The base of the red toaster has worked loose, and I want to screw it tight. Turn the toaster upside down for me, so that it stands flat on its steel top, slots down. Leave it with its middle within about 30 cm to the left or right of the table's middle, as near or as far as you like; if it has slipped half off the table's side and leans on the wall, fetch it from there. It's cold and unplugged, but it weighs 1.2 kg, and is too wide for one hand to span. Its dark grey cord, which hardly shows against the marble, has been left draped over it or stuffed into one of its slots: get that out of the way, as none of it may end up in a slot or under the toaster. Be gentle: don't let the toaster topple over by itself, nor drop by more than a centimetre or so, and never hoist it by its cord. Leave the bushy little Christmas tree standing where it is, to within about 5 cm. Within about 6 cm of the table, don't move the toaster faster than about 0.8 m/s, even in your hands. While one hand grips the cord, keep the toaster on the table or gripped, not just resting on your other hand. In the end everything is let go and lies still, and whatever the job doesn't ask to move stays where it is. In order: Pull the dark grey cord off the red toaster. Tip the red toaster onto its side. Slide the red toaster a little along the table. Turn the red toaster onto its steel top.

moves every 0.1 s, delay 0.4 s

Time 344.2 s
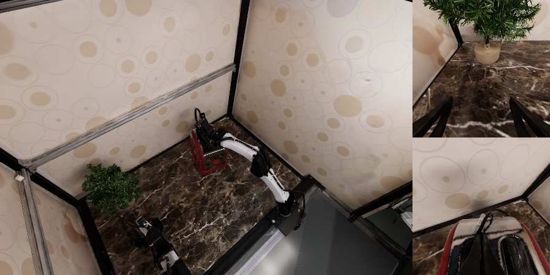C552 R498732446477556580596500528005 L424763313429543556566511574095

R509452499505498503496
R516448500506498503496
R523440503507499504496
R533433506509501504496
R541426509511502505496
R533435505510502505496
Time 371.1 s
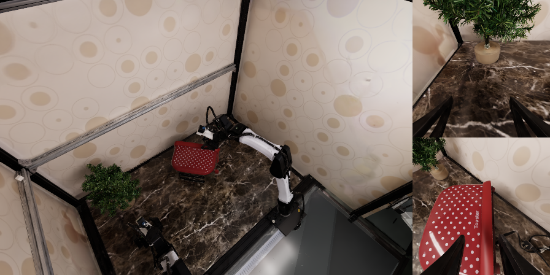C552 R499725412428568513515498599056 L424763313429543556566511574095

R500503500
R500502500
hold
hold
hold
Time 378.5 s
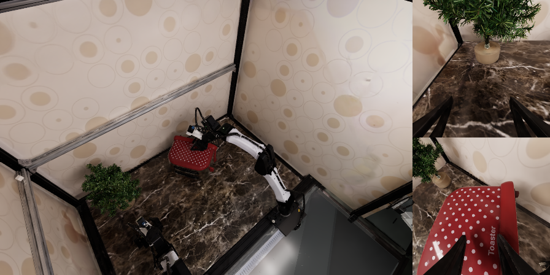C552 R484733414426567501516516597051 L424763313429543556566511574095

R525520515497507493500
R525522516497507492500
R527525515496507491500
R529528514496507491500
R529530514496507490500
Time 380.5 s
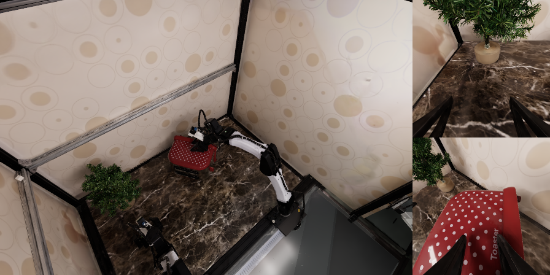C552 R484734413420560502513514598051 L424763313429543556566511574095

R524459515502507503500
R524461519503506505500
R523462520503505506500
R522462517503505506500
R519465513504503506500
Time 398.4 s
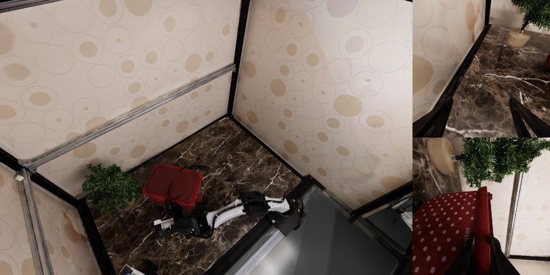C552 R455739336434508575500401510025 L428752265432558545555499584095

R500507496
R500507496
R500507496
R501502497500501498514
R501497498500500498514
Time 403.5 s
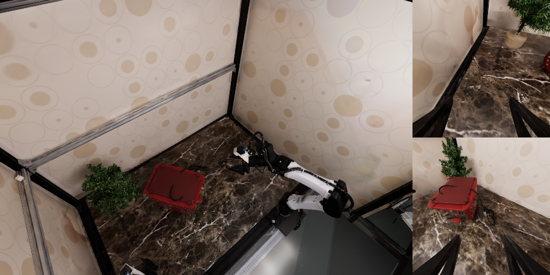C552 R534718378410540516518502598070 L428751265433558546556499583095

hold
hold
hold
hold
hold
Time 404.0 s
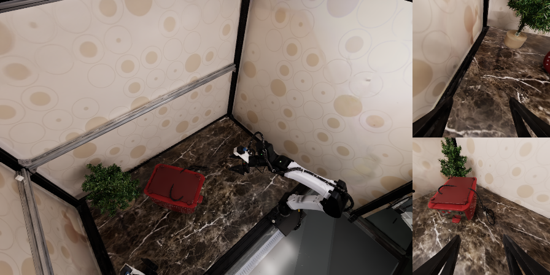C552 R535718378410540517519502598070 L428751265433558546556499583095

hold
hold
hold
hold
hold
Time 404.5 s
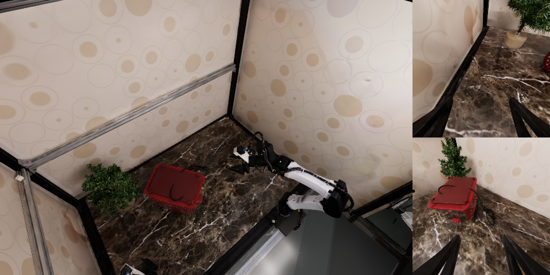C552 R535718378410540517519502598070 L428751265433558546556499583095

done
